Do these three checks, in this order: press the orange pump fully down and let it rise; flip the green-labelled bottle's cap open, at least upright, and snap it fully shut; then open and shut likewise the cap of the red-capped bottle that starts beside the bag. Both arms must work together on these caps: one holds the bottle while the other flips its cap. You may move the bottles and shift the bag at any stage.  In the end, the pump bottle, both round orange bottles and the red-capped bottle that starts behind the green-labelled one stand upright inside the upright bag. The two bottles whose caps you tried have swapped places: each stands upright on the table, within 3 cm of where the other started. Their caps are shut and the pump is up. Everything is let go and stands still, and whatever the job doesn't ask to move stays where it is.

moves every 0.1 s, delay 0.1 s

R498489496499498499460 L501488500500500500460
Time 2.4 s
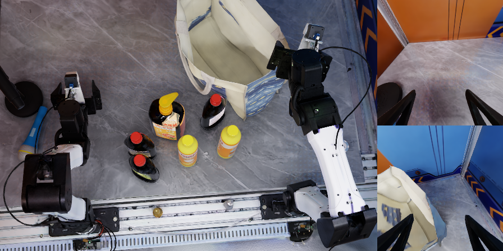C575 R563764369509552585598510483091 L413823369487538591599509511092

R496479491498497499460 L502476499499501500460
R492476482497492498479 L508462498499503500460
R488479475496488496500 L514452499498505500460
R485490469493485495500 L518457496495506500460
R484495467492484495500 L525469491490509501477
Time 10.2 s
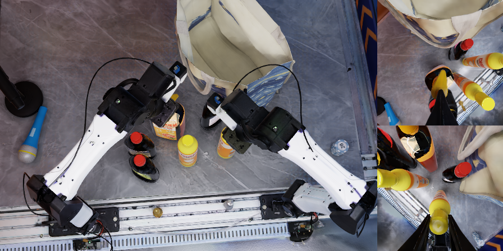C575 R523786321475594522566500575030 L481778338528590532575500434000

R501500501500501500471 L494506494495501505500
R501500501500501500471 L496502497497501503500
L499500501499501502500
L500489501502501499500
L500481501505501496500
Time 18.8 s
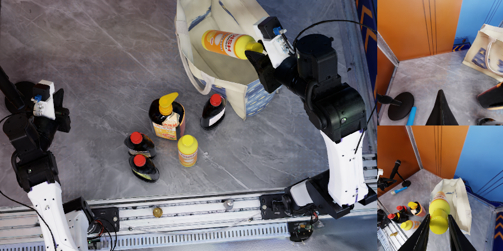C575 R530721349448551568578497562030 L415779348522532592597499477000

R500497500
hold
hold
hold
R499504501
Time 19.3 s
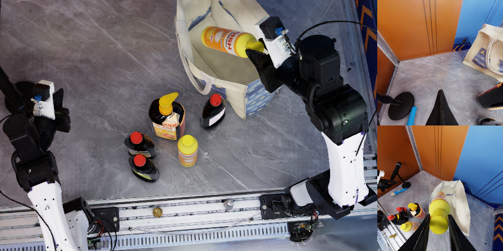C575 R530719348448549569578496562030 L415779348522532592597499477000

R499504501
R499504501
R498514513496502498490
R496524524494503495490
R494534533491503493490
R492542539488503492490
R493543538488503491490
R495544534488504491490
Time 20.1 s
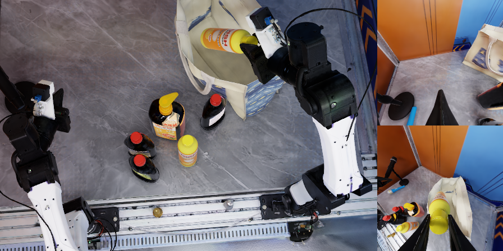C575 R527728358451559565579498562030 L415779348522532592597499477000

R497544528488503491490
R498543524488503491490
R500546521487503491490
R502551519485503490490
R504553516484503489490
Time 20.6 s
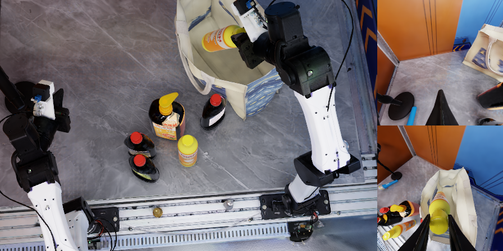C575 R525742367458570558580498560030 L415779348522532592597499477000

R509556510483503488490
R514559504482503488490
R517559498481502487490
R520557493481502487490
R521556489482502488490
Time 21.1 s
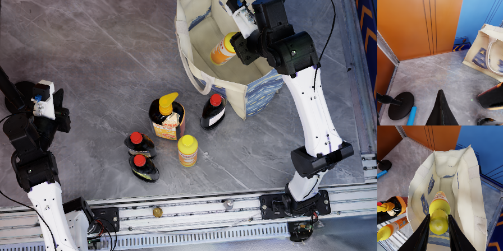C575 R527758372467582547581499559030 L415779348522532592597499477000

R522557485481502488490
R521554482482502488490
R520542480484501489490
R518534481487501491490
R517529480488501492490
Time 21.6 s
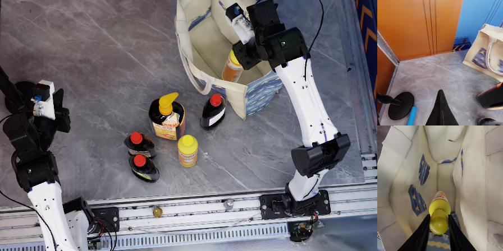C575 R531775372475590536582499558030 L415779348522532592597499477000

R517528479488501492490
R516523477488501492490
R515520476488501493490
R515518476488501493490
R514520475488501493490
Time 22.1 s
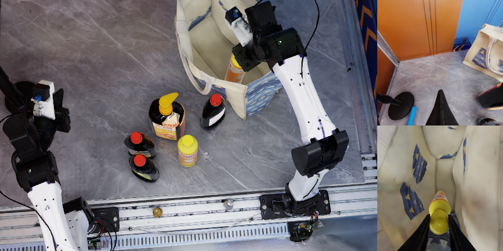C575 R531781373478591534582499558030 L415779348522532592597499477000

R515521474487501493490
R515522474487501493490
R515519474487501493490
R515516474488501493490
R515513474488501493490
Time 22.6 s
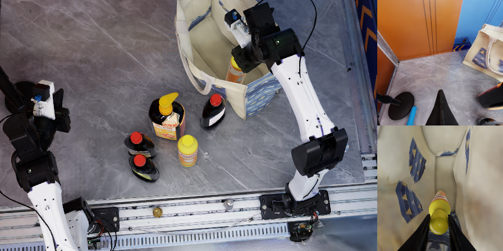C575 R532784373479592532582499558030 L415779348522532592597499477000

R515513474488501493490
R514513473488501493490
R514513473488501493490
R514513474488501494490
R512510474488501495490
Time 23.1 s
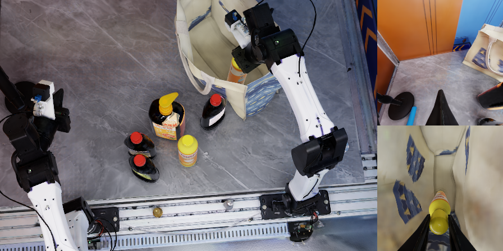C575 R532785372480593532582498557030 L415779348522532592597499477000

R511509476489501495490
R510509478489501496490
R509509480490500496490
R507508483491500497490
R506508485492500497490
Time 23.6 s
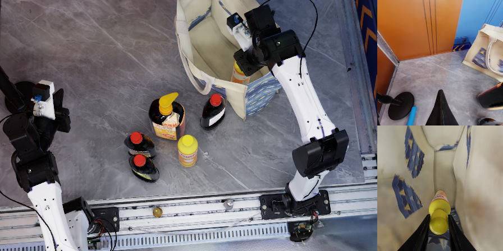C575 R534785370482594529582498557030 L415779348522532592597499477000

R504508487493500497490
R503507490494500498490
R503507491494500498490
R502507492495500498490
R502507493495500498490
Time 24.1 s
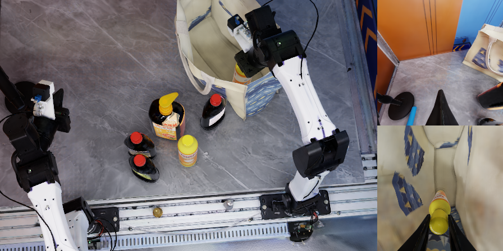C575 R534785369482594528582499557030 L415779348522532592597499477000

R502507493495500498490
R502507493495500498490
R502506494496500498490
R502506495496500499490
R502506496496500499490
R501506496497500499490
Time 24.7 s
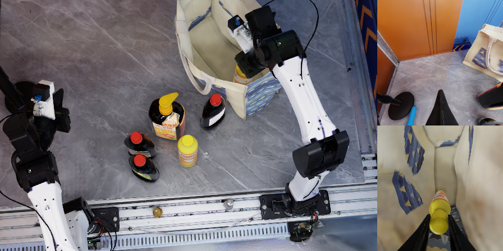C575 R535785368483595527582499557030 L415779348522532592597499477000

R501506496497500499490
R501506497497500499490
R501506497
R501506497497500499518
R501506497498500499518
R500505498498500499516
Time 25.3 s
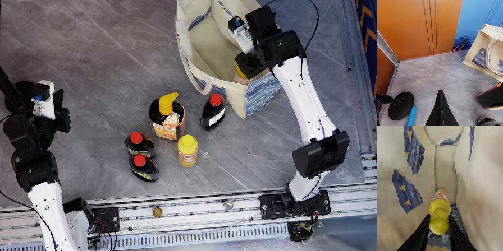C575 R537787363486597518582501557046 L415779348522532592597499477000

R494496514506500502500
R493491518509500504500
R493490519510500504500
R493490518510500504500
R493491516509500503500
R492482517512500506500
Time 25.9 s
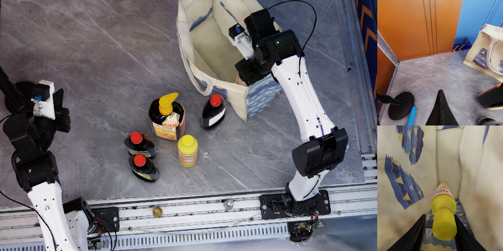C575 R537789363486598517582502557046 L415779348522532592597499477000

R492474516514499508500
R480458519517498510500
R467443522519496512500
R460436508518493512500
R457445489511490509500
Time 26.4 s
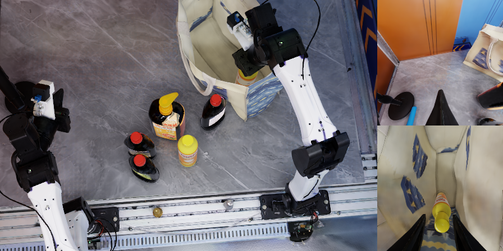C575 R530773370477590536580497559046 L415779348522532592597499477000

R468469468503491505500
R480481460499493503500
R489488455498495503500
R490486452500495503500
R487487451501494503500
